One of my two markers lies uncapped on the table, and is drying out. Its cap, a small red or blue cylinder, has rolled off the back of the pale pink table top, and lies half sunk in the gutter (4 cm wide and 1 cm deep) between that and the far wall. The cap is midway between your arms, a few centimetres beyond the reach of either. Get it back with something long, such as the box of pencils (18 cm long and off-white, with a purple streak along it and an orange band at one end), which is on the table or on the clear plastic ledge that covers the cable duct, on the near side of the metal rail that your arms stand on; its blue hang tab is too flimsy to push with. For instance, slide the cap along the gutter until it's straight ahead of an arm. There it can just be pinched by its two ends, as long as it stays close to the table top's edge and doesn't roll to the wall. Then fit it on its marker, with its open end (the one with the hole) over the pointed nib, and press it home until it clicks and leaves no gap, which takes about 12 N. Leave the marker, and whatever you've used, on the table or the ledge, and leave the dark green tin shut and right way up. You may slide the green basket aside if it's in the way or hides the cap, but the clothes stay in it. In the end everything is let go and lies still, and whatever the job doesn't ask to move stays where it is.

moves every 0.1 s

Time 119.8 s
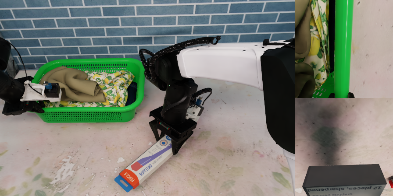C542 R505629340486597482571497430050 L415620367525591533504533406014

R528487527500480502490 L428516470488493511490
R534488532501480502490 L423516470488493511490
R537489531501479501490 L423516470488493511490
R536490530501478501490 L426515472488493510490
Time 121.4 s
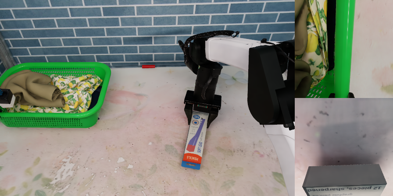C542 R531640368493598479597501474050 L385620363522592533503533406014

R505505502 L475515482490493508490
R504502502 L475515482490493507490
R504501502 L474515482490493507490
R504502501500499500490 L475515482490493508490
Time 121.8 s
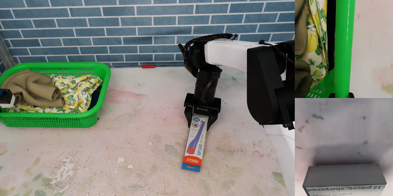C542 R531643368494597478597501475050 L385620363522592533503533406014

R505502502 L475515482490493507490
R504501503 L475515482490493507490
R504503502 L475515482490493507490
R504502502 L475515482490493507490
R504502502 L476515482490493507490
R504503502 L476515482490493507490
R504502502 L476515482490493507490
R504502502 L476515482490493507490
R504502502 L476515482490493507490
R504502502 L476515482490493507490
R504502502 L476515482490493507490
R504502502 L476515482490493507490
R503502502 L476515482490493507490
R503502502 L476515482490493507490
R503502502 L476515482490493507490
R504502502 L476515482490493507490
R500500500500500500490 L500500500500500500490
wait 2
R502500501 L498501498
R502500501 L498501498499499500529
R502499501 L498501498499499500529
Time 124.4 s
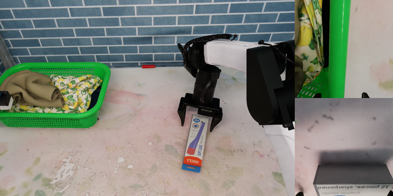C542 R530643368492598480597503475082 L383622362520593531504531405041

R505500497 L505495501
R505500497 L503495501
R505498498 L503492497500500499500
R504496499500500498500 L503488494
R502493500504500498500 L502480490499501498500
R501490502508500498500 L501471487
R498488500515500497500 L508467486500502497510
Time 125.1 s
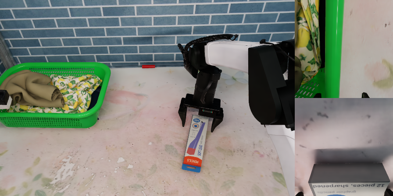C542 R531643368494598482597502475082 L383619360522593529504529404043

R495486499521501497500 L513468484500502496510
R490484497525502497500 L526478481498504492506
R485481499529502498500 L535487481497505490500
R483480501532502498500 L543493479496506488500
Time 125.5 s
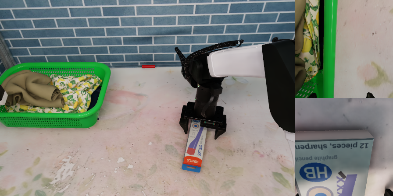C542 R532643360501600498597498475082 L388614355527593527504527404051

R482479501534502498500 L549497477494507487500
R482478502535502499500 L552496477493507486500
R482478502535503499500 L550495477493506486500
R482478502535503499500 L550494476493505486500
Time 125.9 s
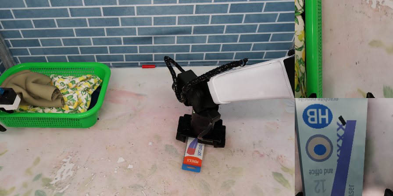C542 R530643353509597524597497476082 L402614349538591518498521402051

R482478501535503499500 L550494475493504486500
R483478500535503500500 L550493476493504486500
R484478498534503500500 L549493477492504486500
R485478496534504500500 L548495478492503486500
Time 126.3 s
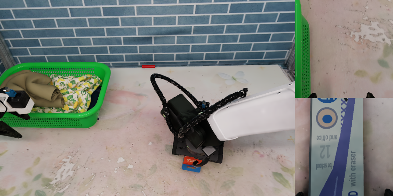C542 R527642347516585550597496476082 L416614343548587510494515401051

R485478495534504500500 L548496477492503486500
R486478493533504500500 L548499476492503486500
R486478492533503501500 L547499478492503486500
R487479491531503501500 L546503480493503486500
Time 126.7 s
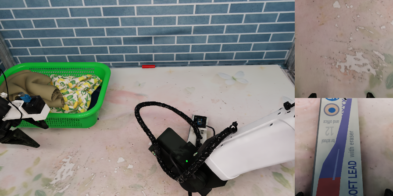C542 R526642341521567571597494476082 L429615337558582500490507401051

R488480491531503501500 L545507482494503487500
R489483498527504503500 L540510484494503488500
R490487502524504504500 L537510486495502489500
R491494507517504506500 L527507490496501491500
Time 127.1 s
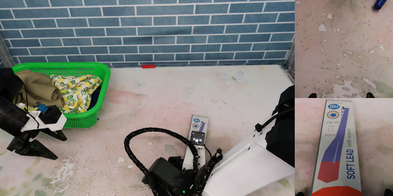C542 R525641338525549584597494475082 L440620331565576492485501401051

R492499509511503506500 L521506491496500492500
R493504510506501506500 L513501495497499494500
R495509508502500504500 L509500497498499495500
R495511506 L507499497498499496500
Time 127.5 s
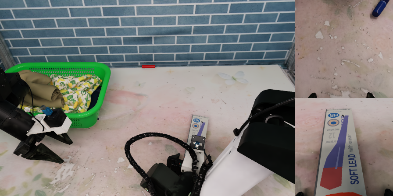C542 R524642340526540588596499472082 L443621330567574491485501401051

R496512504497498501500 L506499497498499497500
R496512502495498502500 L506499496497500497500
R496512501493497502500 L506499496497500497500
R496512500493497502500 L505499496498500497500
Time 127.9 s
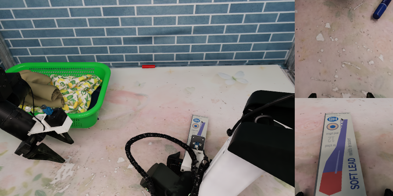C542 R525642341528538588596499471082 L444620330568573491486501401051

R495512499493497502500 L503500496
R495512499493497502460 L501501497
R495512499493497502460
R495512498493496502468
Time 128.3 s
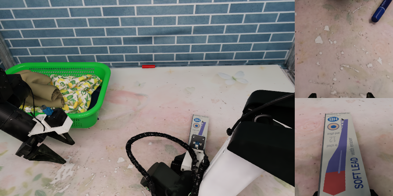C542 R525642341528538588595499470049 L445620329569571490486500401051

R495512498493496502484
R495512498493496502484
R495512498493496502484
R495511498493497502490
R495512498493496502490
R495508498494497501490
R496504497494497501490
R496493497497497500490
R496482498500497499490
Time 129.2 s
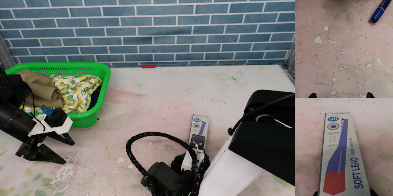C542 R525642341528539588596498471049 L445620329569571490486499401051

R492469503504496500490
R487457509508496502490
R484453513511497504490
R476452525511497506490
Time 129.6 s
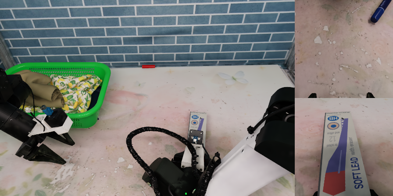C542 R524637341525539589597493476049 L445621329569571490486499401051

R471455534511497507490
R468456539510496508490
R463460542510495509490
R462467543508494508490
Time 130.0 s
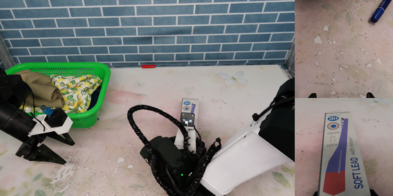C542 R520632350522537590597494478049 L445621329569571490486499401051

R462472543507493507490
R461472544506493508490
R460471545507493508490
R460470545507493508490
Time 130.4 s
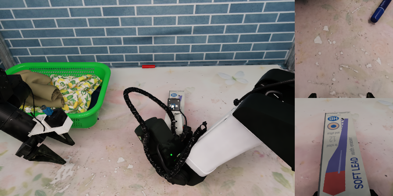C542 R511632363516540590599493485049 L445621329569571490486499401051

R461471544507493508490
R462471544507493509490
R461471544507493509490
R461472545507493508490
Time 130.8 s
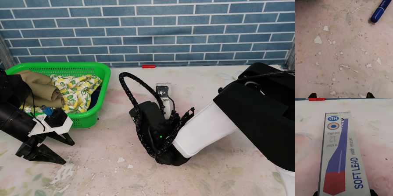C542 R504633374510542590599495491049 L445621329569571490486499401051

R462472544507492507490
R462472544507492507490
R463472544506493507490
R462471544506493507490
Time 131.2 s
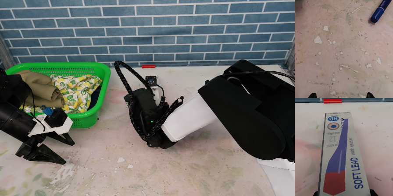C542 R495634387502544590600497499049 L445621329569571490486499401051

R463471544506493507490
R464472543506493507490
R465474543506493507490
R465475543506493506490
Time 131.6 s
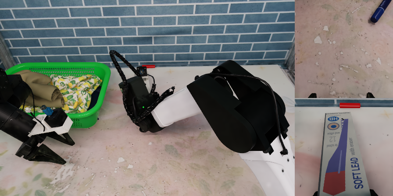C542 R487636399496547588600499505049 L445621329569571490486499401051

R472473531506495506490
R476474528505496506490
R478475526504496505490
R478476529504497506490
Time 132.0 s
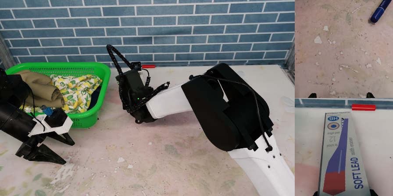C542 R482638407492549587600500509049 L445621329569571490486499401051

R482480526503497505490
R486482521503498505490
R488483518502498504490
R489484515502499504490
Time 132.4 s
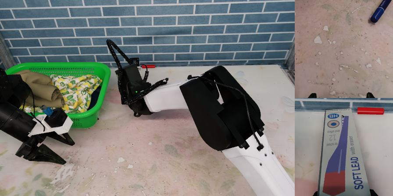C542 R480638412490551585599501511049 L445621329569571490486499401051

R489485514502499504490
R490484511503499504490
R490483511504499504490
R490482512504499505490
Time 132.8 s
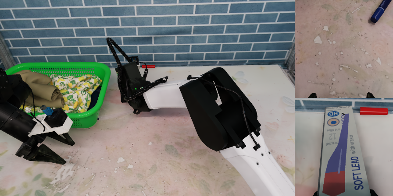C542 R480639414489553584599502511049 L445621329569571490486499401051

R490481514504500506490
R491481512505500505490
R492480509505500505490
R492479507505500505490
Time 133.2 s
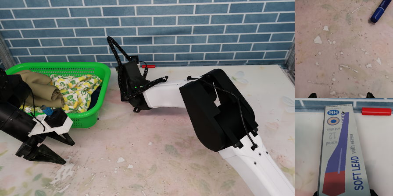C542 R479640416488553584599503512049 L445621329569571490486499401051

R492479507506500505490
R492479507506500505490
R492479506506500504490
R492479506506501504490
R493479506505501504490
R495480506505501504490
R497484505504501503490
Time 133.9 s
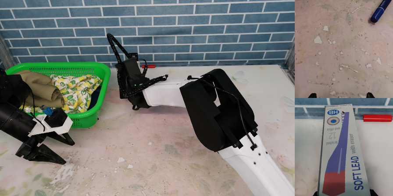C542 R478637417487551585599504512049 L445621329569571490486499401051

R499489503503501502490
R499490503503501502490
R499491503503501502490
R500492502
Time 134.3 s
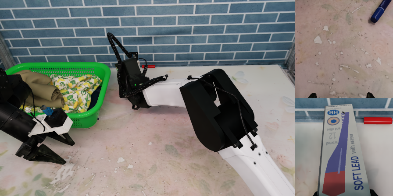C542 R478636418487550585599505512049 L445621329569571490486499401051

R500493501
R501495501
R501496500
R500497500
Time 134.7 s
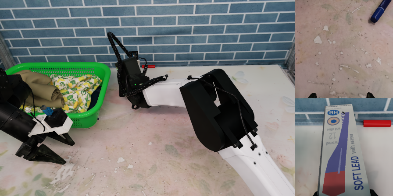C542 R478636418487549586599506511049 L445621329569571490486499401051

R500497499
R500498499
R500498499
R500498499
R500498499
R500498499
R500498499
R500498499
R500498499
hold
R500498499
R499497500
R499497500
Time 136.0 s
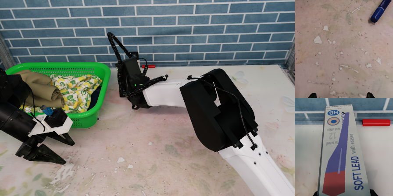C542 R478636418487549586599506511049 L445621329569571490486499401051

R499497500
R499498500
hold
hold
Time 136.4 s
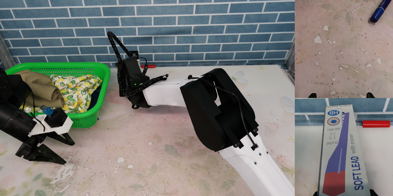C542 R478635418487549586599506511049 L445621329569571490486499401051

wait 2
R500504500497500499490
R501508500495501499490
R501513502493502500490
R501517504491503502490
R500527505491502502490
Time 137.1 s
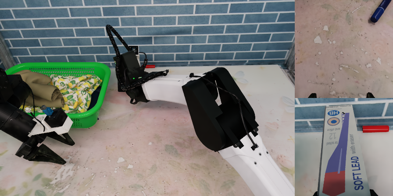C542 R477630419487549586599509509049 L445621329569571490486499401051

R501541504490502502490
R503557501490501499490
R504564498490500497490
R504558497491499497490
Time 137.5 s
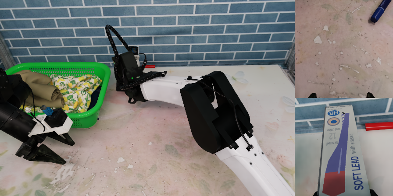C542 R476634420487551585599513507049 L445621329569571490486499401051

R504547498493499497490
R504538498494499498490
R504536499494499497490
R506537498494501497490
R508537498494502497490
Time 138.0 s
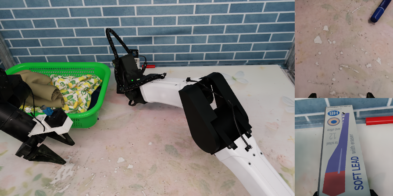C542 R476636420487552584599513507049 L445621329569571490486499401051

R514537499493506497490
R521536500493510497490
R530532502494513498490
R536527505495514498490
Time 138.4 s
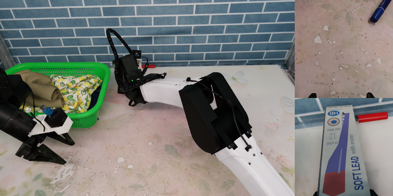C542 R479637420492553584599515500049 L445621329569571490486499401051

R543523506496512499490
R548520504496510498490
R550517502495507498490 L504501500
R549513502495504498490 L508502501502500500500
